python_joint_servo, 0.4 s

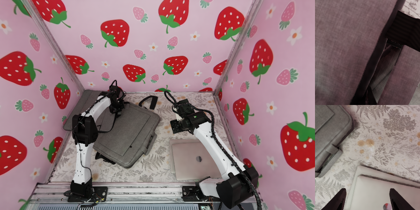R joints 23 78 77 -63 4 5, 298 -197 210, 43 11 -90, 27 -96 1, 69. L joints -11 137 122 -59 -4 -29, 527 213 59, 30 1 -95, 30 -95 9, 0. Camera -92 -88 879, 63 1 -78, 0 -100 -2
right.servo_j([0.396, 1.359, 1.344, -1.105, 0.065, 0.091])
right.gripper.move(0.069)
left.servo_j([-0.200, 2.390, 2.136, -1.025, -0.066, -0.508])
left.gripper.move(0.000)

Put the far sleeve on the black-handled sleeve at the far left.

right.gripper.move(0.070)
left.servo_j([-0.184, 2.385, 2.135, -1.040, -0.077, -0.482])
